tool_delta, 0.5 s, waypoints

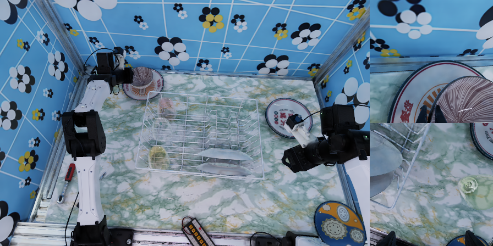R 344 646 228, -9 97 23, 93 0 37, 70. L -238 790 675, 30 63 71, 95 -25 -18, 9. Camera 865, 1 88 47, 100 -1 0

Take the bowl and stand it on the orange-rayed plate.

R499500500500500500501 L485494508500498498491
